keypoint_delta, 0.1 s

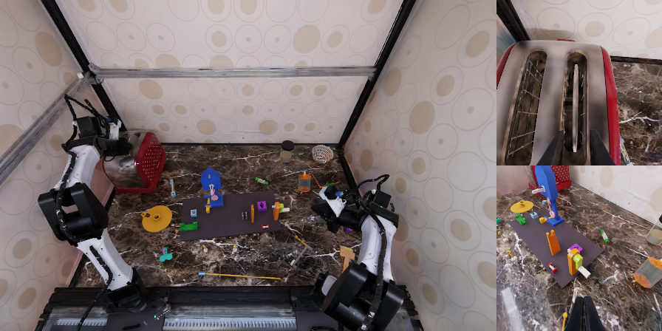R 233 680 370, -69 45 56, 63 -1 78, 0. L -501 658 641, 5 70 71, 100 -8 1, 26. Camera 885, 0 77 64, 100 0 0

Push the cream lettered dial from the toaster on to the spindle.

R500500500 L498515514497502498506501498
